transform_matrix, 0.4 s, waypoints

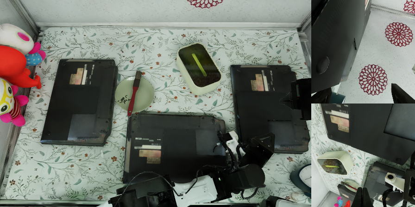R 300 -353 218, 34 23 -91, -93 -5 -36, 0. L 209 -333 88, 63 -76 -17, 28 2 96, 83. Camera 54 23 821, 39 -2 -92, -5 -100 0
right matrix: 0.127 -0.933 0.338 0.300 -0.973 -0.051 0.225 -0.353 -0.193 -0.357 -0.914 0.218; gripper: 0.000
left matrix: 0.723 0.283 0.630 0.209 0.653 0.017 -0.757 -0.333 -0.225 0.959 -0.173 0.088; gripper: 0.083

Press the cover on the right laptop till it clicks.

right matrix: 0.129 -0.932 0.339 0.301 -0.973 -0.053 0.225 -0.353 -0.192 -0.358 -0.914 0.218
left matrix: 0.719 0.281 0.636 0.186 0.660 0.012 -0.751 -0.320 -0.219 0.960 -0.177 0.111; gripper: 0.084
